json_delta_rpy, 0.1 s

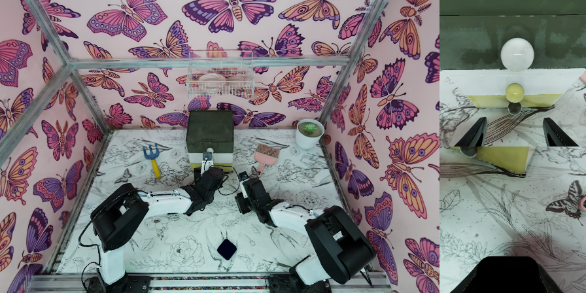R 312 -140 52, 60 25 -76, 39 -92 1, 56. L 407 2 126, 91 -4 -41, -4 -100 0, 60. Camera -119 -44 907, 64 0 -77, -1 -100 -1

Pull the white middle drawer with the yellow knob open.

{"right": {"position": {"x": 14.2, "y": -6.4, "z": 18.6}, "rotation": {"roll": -0.1, "pitch": -0.5, "yaw": -4.5}, "grip": 0.16}}
